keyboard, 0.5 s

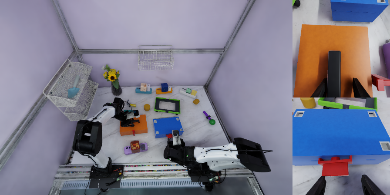R 183 811 305, -7 56 83, 99 -4 11, 57. L -98 785 417, 59 81 3, 12 -5 -99, 39. Camera 874, 0 77 64, 100 0 0

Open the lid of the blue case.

R> f1 x23 L> a23 r49 w19 q2
